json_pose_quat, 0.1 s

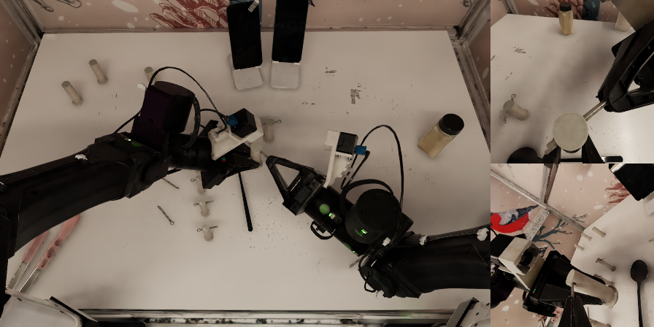R 272 -14 171, 69 72 -1, 38 -37 -85, 3. L 300 24 132, 16 -84 -51, -98 -18 0, 19. Camera 9 30 700, 44 1 -90, 1 -100 -1
{"right": {"position": [0.272, -0.014, 0.171], "rotation": [0.557, -0.705, 0.071, -0.432], "gripper": 0.003}, "left": {"position": [0.300, 0.024, 0.132], "rotation": [0.316, 0.668, -0.556, 0.379], "gripper": 0.019}}

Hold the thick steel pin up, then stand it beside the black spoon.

{"right": {"position": [0.275, -0.008, 0.170], "rotation": [0.561, -0.704, 0.066, -0.430], "gripper": 0.000}, "left": {"position": [0.300, 0.025, 0.132], "rotation": [0.313, 0.669, -0.557, 0.379], "gripper": 0.000}}
